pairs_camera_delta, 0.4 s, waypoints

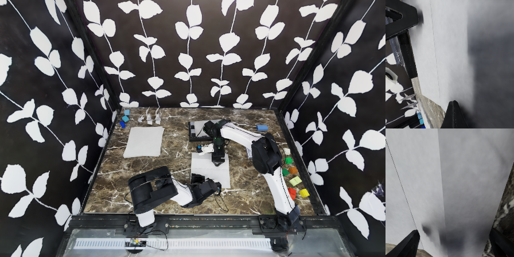R 135 169 969, 0 74 68, 6 -67 74, 87. L 30 254 912, 8 -28 96, -7 96 28, 0. Camera 885, 2 -62 -79

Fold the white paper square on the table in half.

R: position x=-4 y=-12 z=-48 rotation rx=+0.4 ry=-1.2 rz=+0.7 grip=+1 | L: position x=-2 y=+7 z=+2 rotation rx=-1.5 ry=-0.6 rz=+1.4
